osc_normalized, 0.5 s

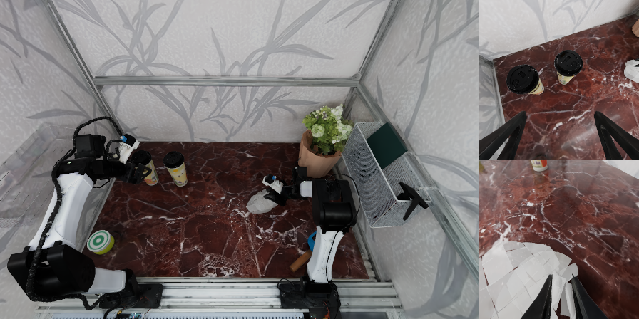R 400 -194 24, 30 72 -62, 92 -38 0, 27. L 367 307 267, 62 -30 -73, -42 -91 1, 94. Camera -121 -62 894, 64 0 -77, 0 -100 0

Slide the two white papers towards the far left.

[0.026, -0.011, 0.007, -0.009, -0.008, 0.012, 0.13, 0.000, 0.000, 0.000, 0.000, 0.000, 0.000, -0.99]
